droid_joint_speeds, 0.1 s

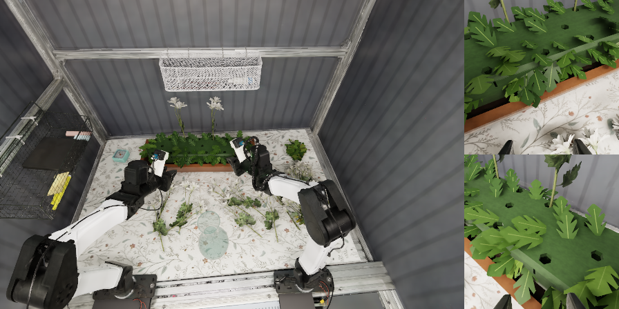R joints 22 100 54 22 -13 -7, 442 -70 161, 73 57 -38, 62 -78 1, 39. L joints -15 74 38 7 9 5, 373 182 165, 79 -37 -48, -42 -91 1, 41. Camera -123 -39 880, 63 -3 -78, -3 -100 2

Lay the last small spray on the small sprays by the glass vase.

[0.21, 0.71, 0.71, 0.26, 0.47, 0.18, 0.57, 0.03, 0.99, 0.48, 0.76, -0.15, 0.00, 0.55]
